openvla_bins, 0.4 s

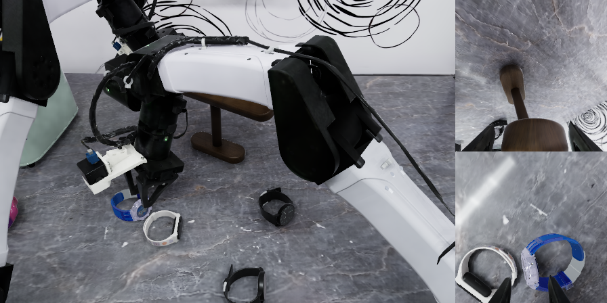R -145 73 667, -27 84 47, -64 -52 56, 36. L -103 -139 777, 49 62 62, 50 -78 38, 72. Camera 541, -2 -76 -65

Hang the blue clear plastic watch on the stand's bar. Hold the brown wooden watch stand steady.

127 133 131 128 128 128 96 128 128 128 128 128 128 197
